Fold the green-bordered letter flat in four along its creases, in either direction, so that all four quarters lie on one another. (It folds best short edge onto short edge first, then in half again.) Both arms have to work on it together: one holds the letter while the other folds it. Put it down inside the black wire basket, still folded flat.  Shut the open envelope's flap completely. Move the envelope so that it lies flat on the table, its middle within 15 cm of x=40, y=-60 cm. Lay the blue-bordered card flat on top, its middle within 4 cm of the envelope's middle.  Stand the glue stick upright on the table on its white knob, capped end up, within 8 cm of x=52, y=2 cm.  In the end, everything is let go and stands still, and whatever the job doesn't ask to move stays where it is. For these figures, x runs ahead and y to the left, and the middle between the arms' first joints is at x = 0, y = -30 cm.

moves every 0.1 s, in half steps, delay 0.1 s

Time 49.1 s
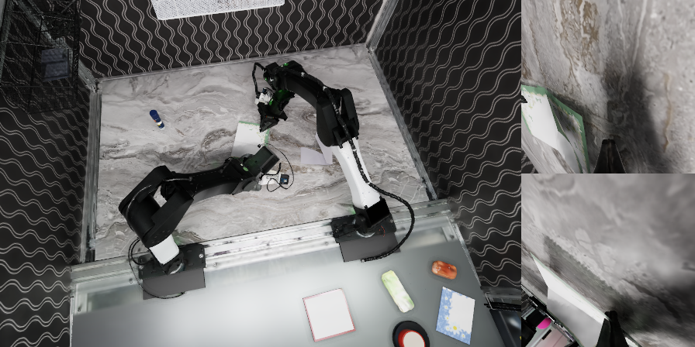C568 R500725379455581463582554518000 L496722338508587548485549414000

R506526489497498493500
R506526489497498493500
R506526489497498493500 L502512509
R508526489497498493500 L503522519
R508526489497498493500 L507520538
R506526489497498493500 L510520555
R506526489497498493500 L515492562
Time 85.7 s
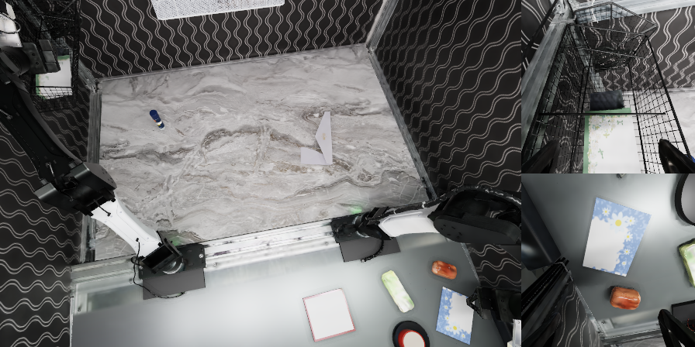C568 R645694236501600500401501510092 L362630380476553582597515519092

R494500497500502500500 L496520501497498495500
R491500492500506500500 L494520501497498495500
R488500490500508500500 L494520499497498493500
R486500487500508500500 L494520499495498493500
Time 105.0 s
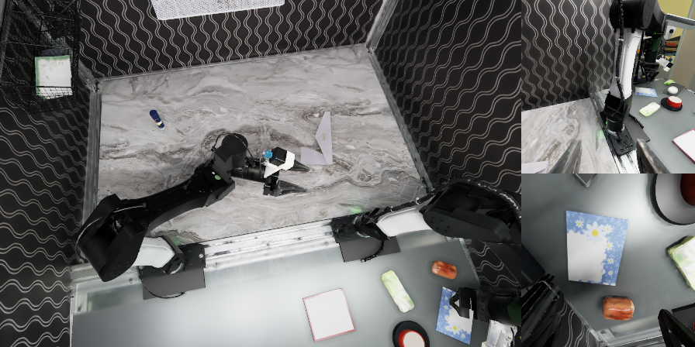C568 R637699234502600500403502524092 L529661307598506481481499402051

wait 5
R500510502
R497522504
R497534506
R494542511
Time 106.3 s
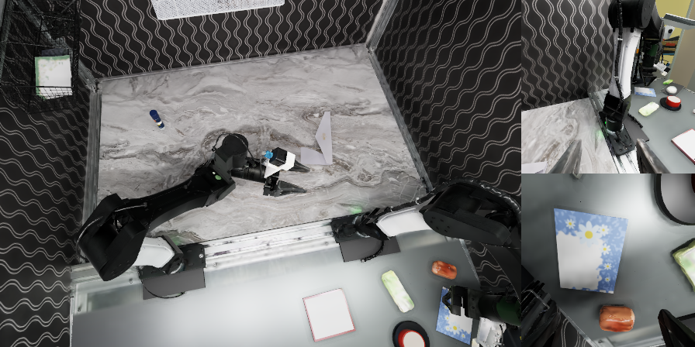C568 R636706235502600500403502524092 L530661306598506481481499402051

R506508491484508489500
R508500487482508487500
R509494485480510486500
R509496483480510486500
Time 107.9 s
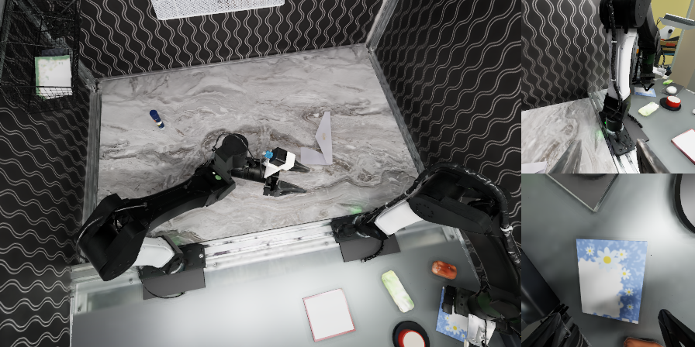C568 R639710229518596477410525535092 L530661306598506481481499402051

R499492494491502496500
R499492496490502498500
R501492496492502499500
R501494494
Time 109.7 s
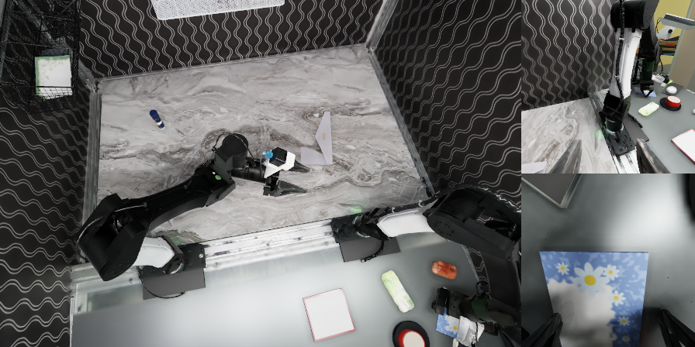C568 R638723229507599485408512538092 L530661306598506481481499402051

R507510505508498499500
R505510505508498499500
R507510505508498499500
R507510505508498499500
R507510505508498499500
R505510505506498499500
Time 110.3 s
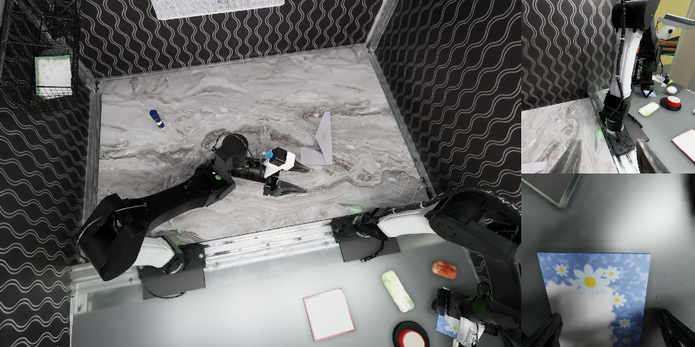C568 R638723228506599486408511538092 L530661306598506481481499402051

R505508505
R514504501507498497500
R521502498509498496500
R523500496509498496500
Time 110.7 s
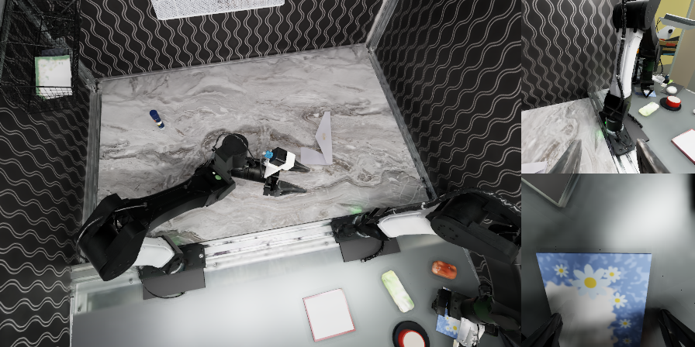C568 R639723228506599488408510538092 L530661306598506481481499402051

R521500496509498496500
R519500497509498496500
R512502500507498497500
R512502500506498499500
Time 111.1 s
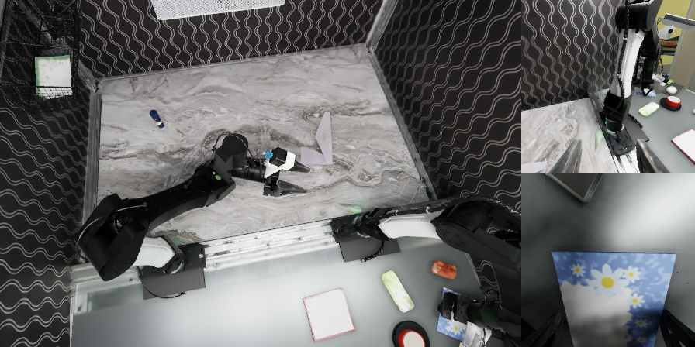C568 R643723227509599491408512537092 L530661306598506481481499402051

R512502500506500499500
R510502500
R504502503
R499502504
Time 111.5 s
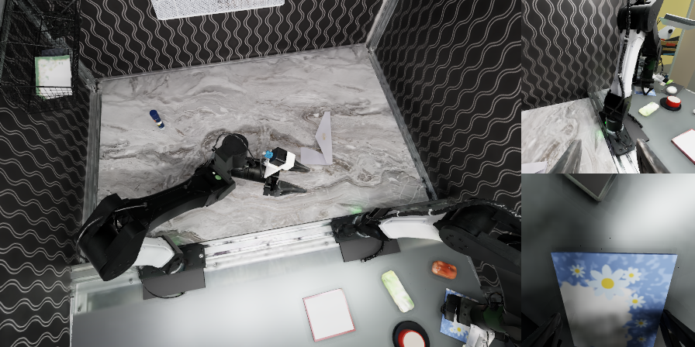C568 R644723226510599493408512537092 L530661306598506481481499402051

R499502504
R499502504
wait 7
R500506502
R498512502
R500514502
R500518502504500503500
R500518502
R498518502
R500520502506500503500
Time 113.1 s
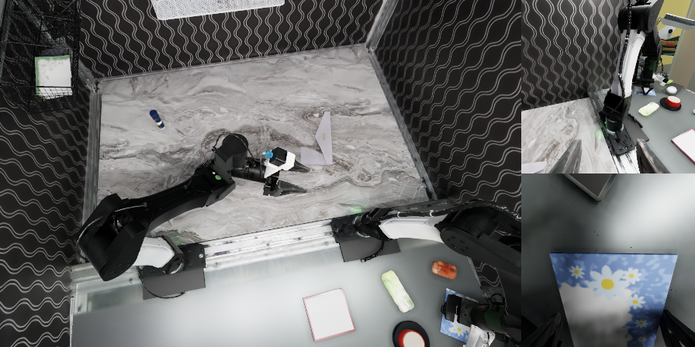C568 R644723226508599494408510538092 L530662306598506481481499402051

R502520502509500506500
R502522502511500508500
R502522500509500508500
R504520501507500507500
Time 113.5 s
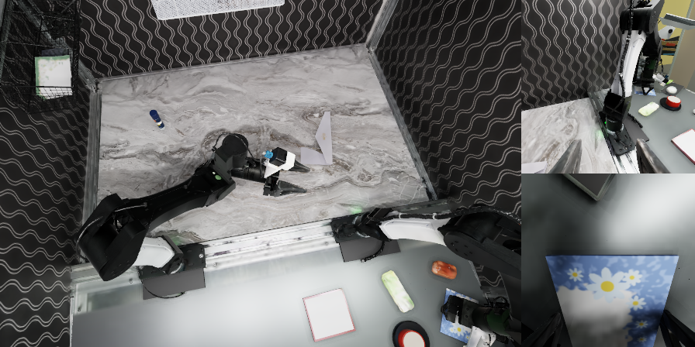C568 R644724226505600498408505538092 L530662306598506481481499402051

R504520501505500507500
R504520499505500507500
R506518499503498507500
R506518499
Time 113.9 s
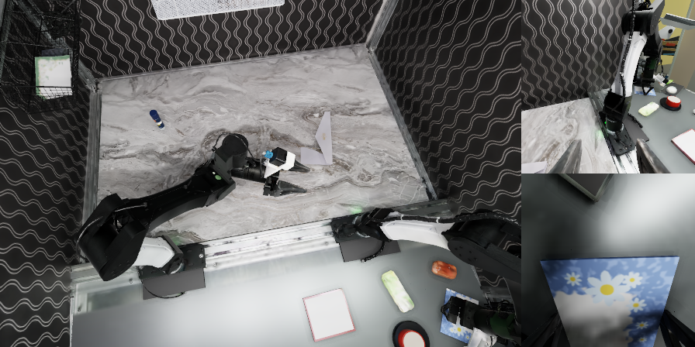C568 R644724226501600502408500539092 L530662306598506481481499402051

R506516499
R504516501
R504516501
R504516501500498502495
R504516501500498502495
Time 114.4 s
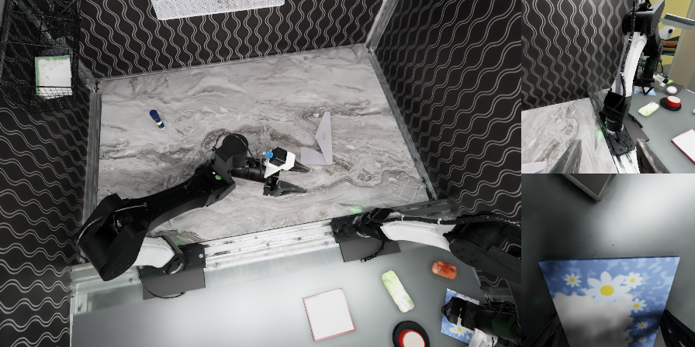C568 R645724226500600502408500539091 L530662306598506481481499402051

R504516501500498502495
R502516500500498502495
R502516502500498502495
R502516502500498502508
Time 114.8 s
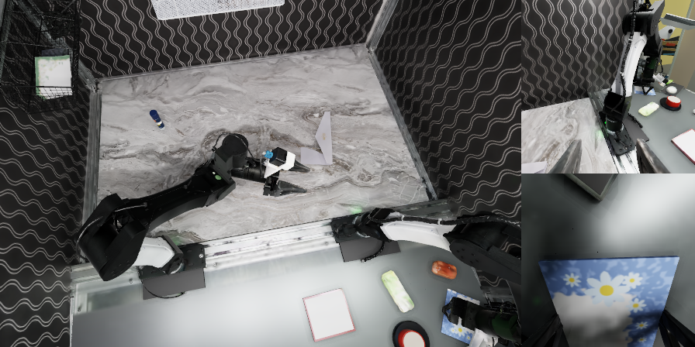C568 R645724226500600502408500539090 L530662306598506481481499402051

R502516502
R502516502
R502516502
R502516502
R502516502
R502516502
R502516502
R502516502
R499500504 L508528524505486505460
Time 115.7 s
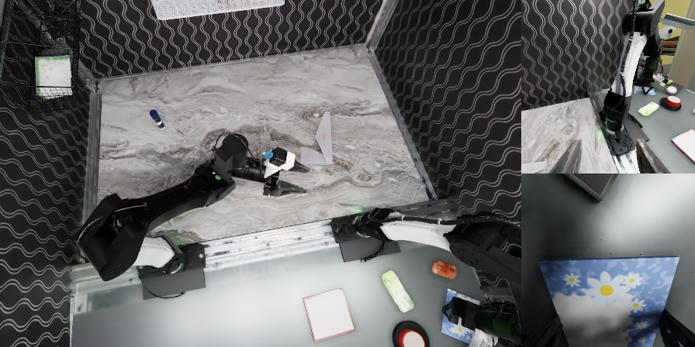C568 R645724226500600502408500539090 L530662306598506481481499402051

R497484508 L516554546510472510460
R489466516 L526598580518454522467
R480450523 L532628603525440529489
R465436534 L531646620534432539500
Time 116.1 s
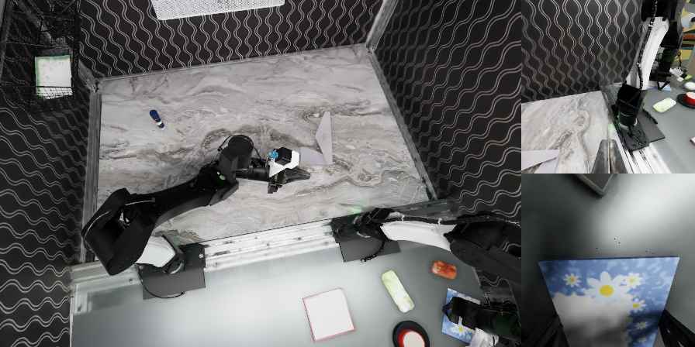C568 R645724227500600503408499539090 L534673315599515498497502400000

R453424546 L529646627540428546500
R440426560 L527628631547430551500
R432434569 L528606637553432554500
R427438574498498500500 L520588626550442550500
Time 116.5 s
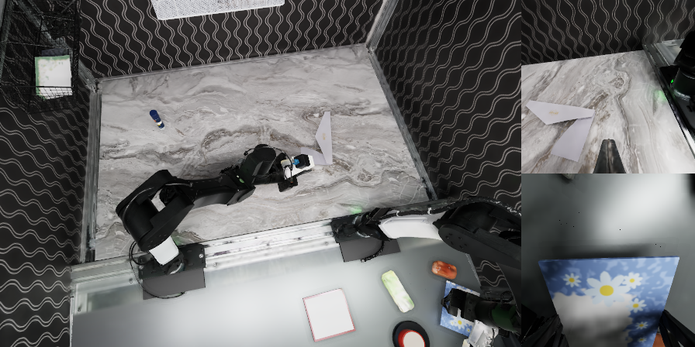C568 R639715234501600502408501538090 L540698331587539531525521405000

R427438578494496499500 L510586610544452549500
R424432582491496494500 L497572583533462541500
R424430584489494494500 L494556564527472531500
R429434587489492492500 L494524542519482520500
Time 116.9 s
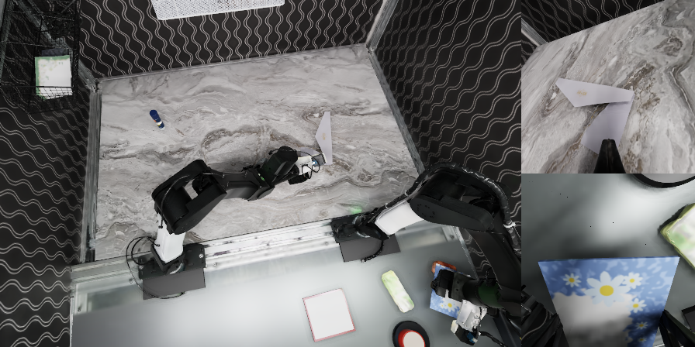C568 R629706246505600498407505537090 L542712344568549554534543417000

R437440590491488494500 L497504526515490509500
R459448600493474493500 L499494514509494504500
R478456610493464493500 L501492508508496501500
R491466616495454493500 L503492507
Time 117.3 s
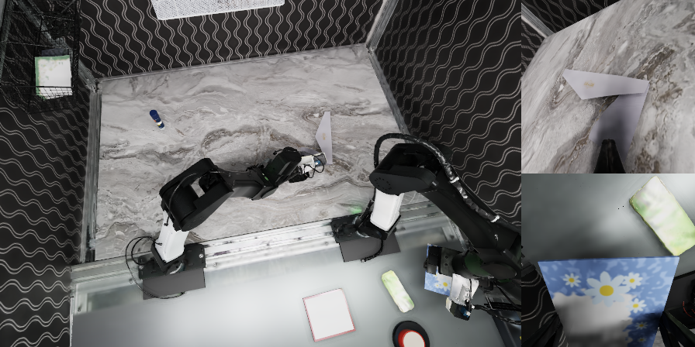C568 R625696261513599493404515524090 L541713347564550558535548420000

R493472615495450495500 L503492505
R493482613496444497500 L503494505
R494488609498438500500 L504494503
R491494604498434500500 L504496503
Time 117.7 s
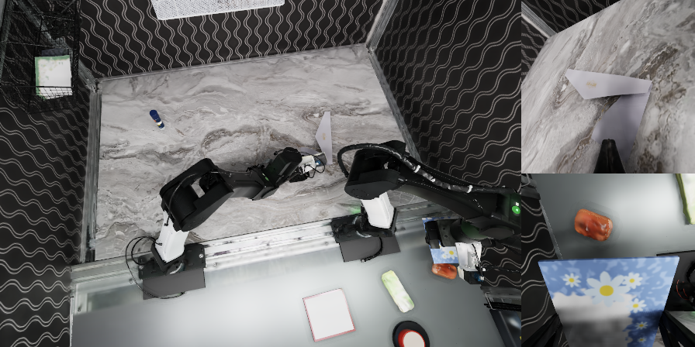C568 R627691281519598498402519489090 L541713347563550560535550421000

R487496601496432499500 L504496501
R480496598496430497500 L504496501
R474498597496428497500 L502496500
R467500590494430497500
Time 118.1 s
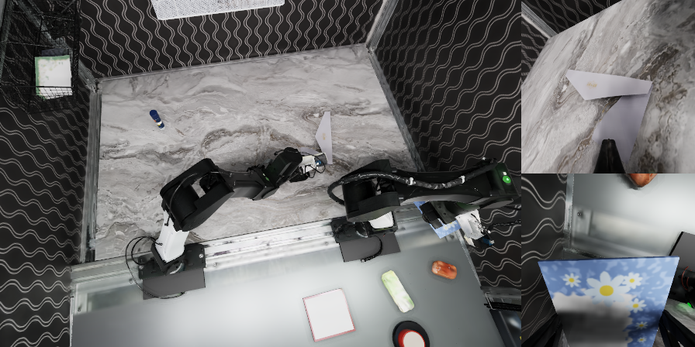C568 R626691300518598506415519450090 L541712347563549560536550421000

R464502587494428497500
R457504580494428499500
R456504573492426499500
R452506571490424498500
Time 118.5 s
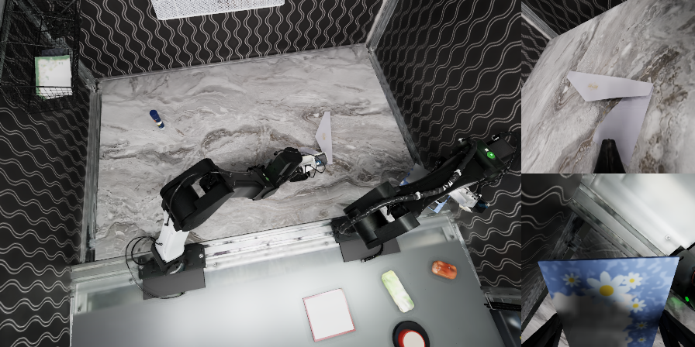C568 R618692316513598512444517419090 L541712347564548560536550421000

R450506572492422497500
R450504572493422493500
R450502572494420491500
R450502574494420491500
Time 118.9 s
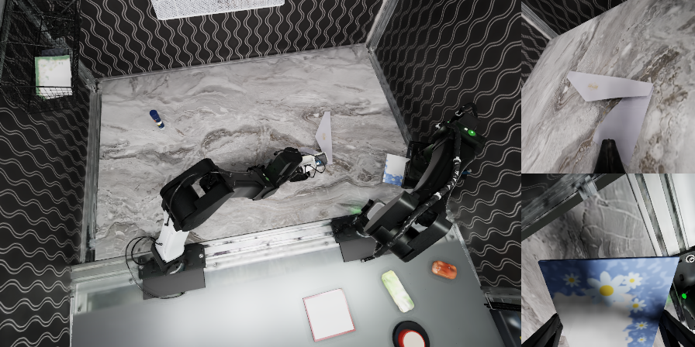C568 R607695329502599510484511402090 L541712347564548560536550421000

R451502576496420491500
R449502578496420489500
R442504581498420489500
R434506583500418490500
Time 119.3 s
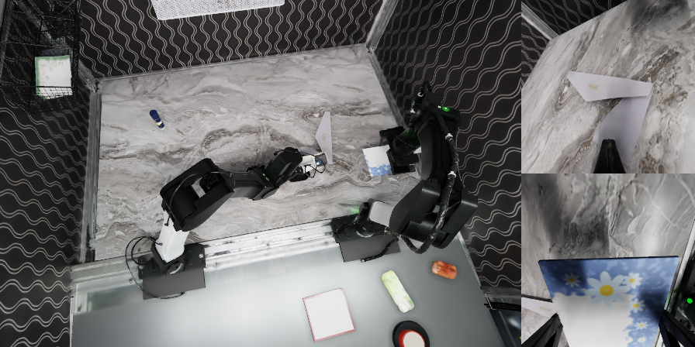C568 R594698341497600504528505404090 L541712347564548560536550421000

R430508585500418490500
R426510584500418490500
R423510586501416492500
R422516583503416492500
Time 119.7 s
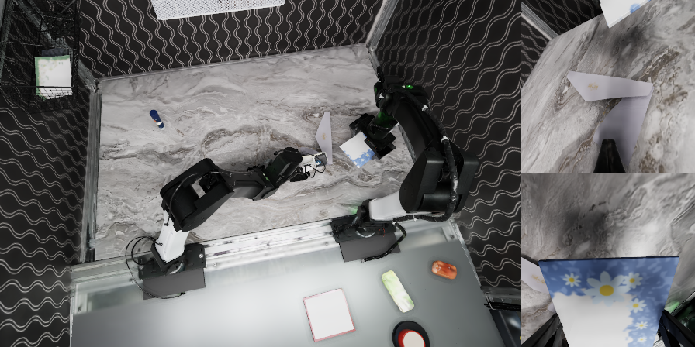C568 R579702354496600498566501425090 L541712347564548560536550421000

R418520582507416493500
R415526578515416495500
R411530575523416496500
R422528569527426497500
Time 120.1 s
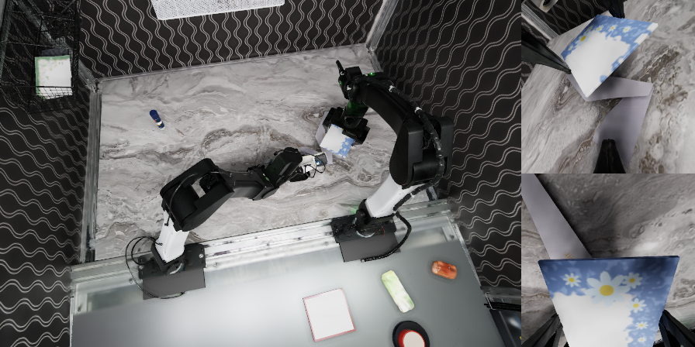C568 R563709364497600497591501459090 L541712347564548560536550421000

R433524567529434497500
R452512560527450499500
R466504555525460498500
R484492542521474498500
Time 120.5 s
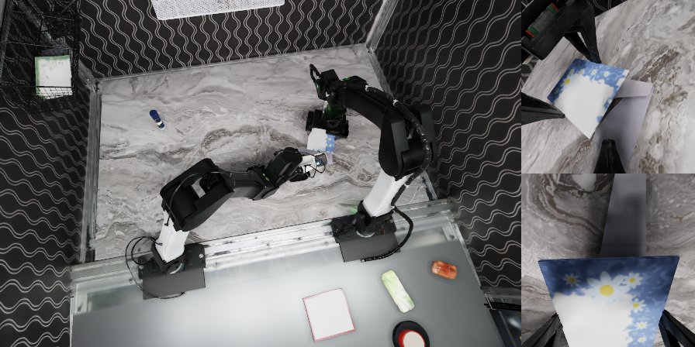C568 R553715370495600503599505486090 L541712347564548560536550421000

R494486531517484497500
R504484523513490496500
R507484520511494496500
R507484518511496496500
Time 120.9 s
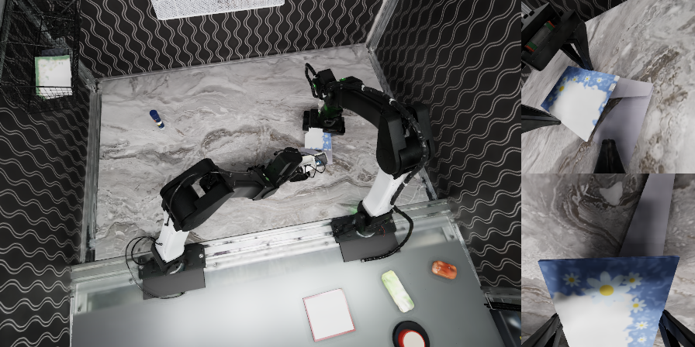C568 R551715371494600506599506492090 L541712347564548560536550421000

R507484518511496496500
R506484513509498498500
R504486511506498499500
R503488507
